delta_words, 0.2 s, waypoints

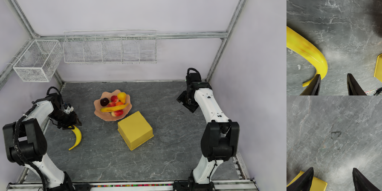R 238 727 520, 0 95 31, 75 21 -63, 66. L -395 808 435, 31 95 8, 90 -32 29, 44. Camera 892, 0 77 63, 100 1 0

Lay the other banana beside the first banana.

R right 0 close 1 L right 25 up 12 away 12 tipaway 3 cw 14 tipleft 1 open 1
